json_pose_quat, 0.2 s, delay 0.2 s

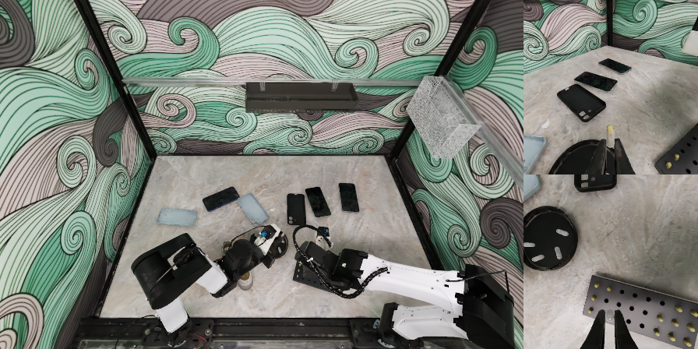R 184 -103 91, 49 10 -87, -6 -99 -14, 10. L 257 2 117, 64 -74 -21, -76 -65 -1, 10. Camera -135 62 908, 64 0 -77, 0 -100 0
{"right": {"position": [0.184, -0.103, 0.091], "rotation": [0.063, -0.965, 0.045, -0.250], "gripper": 0.010}, "left": {"position": [0.257, 0.002, 0.117], "rotation": [0.260, 0.704, -0.329, 0.573], "gripper": 0.010}}

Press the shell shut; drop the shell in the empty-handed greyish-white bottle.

{"right": {"position": [0.202, -0.079, 0.131], "rotation": [0.159, -0.951, -0.127, -0.232], "gripper": 0.006}, "left": {"gripper": 0.007}}
